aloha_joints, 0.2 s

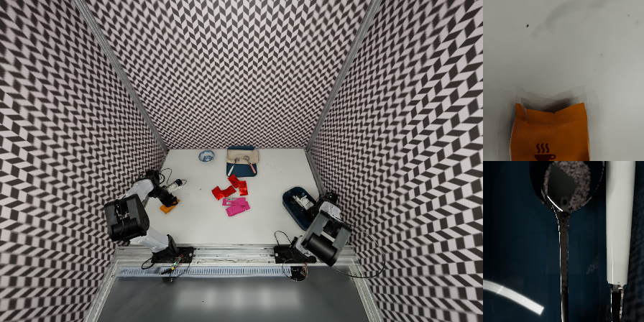R joints -40 77 35 -38 -21 -69, 206 -400 33, 32 18 -93, 50 -86 1, 4. L joints 21 92 58 -49 11 63, 281 376 58, 14 -15 -98, -68 -73 1, 77. Camera -112 -53 899, 63 1 -78, 0 -100 -1
[0.361, 1.612, 1.004, -0.863, 0.184, 1.091, 0.85, -0.705, 1.351, 0.606, -0.668, -0.369, -1.208, 0.05]

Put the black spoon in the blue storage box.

[0.361, 1.612, 1.004, -0.863, 0.184, 1.091, 0.85, -0.711, 1.350, 0.620, -0.701, -0.402, -1.221, 0.19]
